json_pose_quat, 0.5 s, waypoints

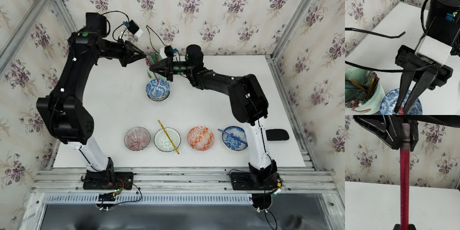R 418 123 229, 1 100 -1, 100 -1 9, 4. L 407 154 312, 37 -78 -51, -90 -43 2, 5. Camera -179 29 818, 52 1 -85, 0 -100 -1
{"right": {"position": [0.418, 0.123, 0.229], "rotation": [0.471, -0.481, -0.524, -0.522], "gripper": 0.004}, "left": {"position": [0.407, 0.154, 0.312], "rotation": [0.270, 0.737, -0.458, 0.417], "gripper": 0.005}}

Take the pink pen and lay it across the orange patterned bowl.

{"right": {"position": [0.420, 0.126, 0.224], "rotation": [0.471, -0.481, -0.522, -0.524], "gripper": 0.000}, "left": {"position": [0.406, 0.153, 0.314], "rotation": [0.276, 0.736, -0.453, 0.421], "gripper": 0.000}}
